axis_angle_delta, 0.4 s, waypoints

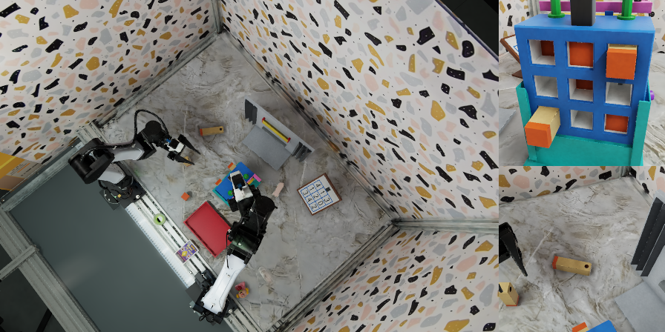R 347 -46 388, 30 83 -47, 94 -34 0, 11. L 288 152 173, 35 -94 -4, -94 -35 0, 43. Camera 289 -169 1508, 10 12 -99, 76 -65 0

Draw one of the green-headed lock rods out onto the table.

right position: 0.0 -0.3 0.8; rotation: -0.31 0.47 -0.82 0.5; gripper: 0.0
left position: -0.1 0.0 0.0; rotation: 0.05 -0.99 0.16 0.5; gripper: 4.4
